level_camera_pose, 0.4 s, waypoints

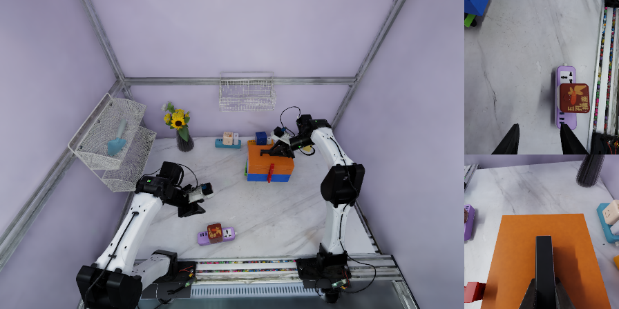R 182 654 562, -84 55 1, 3 3 100, 16. L -116 680 313, 58 81 12, 21 -1 -98, 40. Camera 874, 0 77 64, 100 0 0
R545664390416555501503503600016 L471670328558581512521499402040

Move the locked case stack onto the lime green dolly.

R547662400418556511513500599000 L471670328558581512521500402040
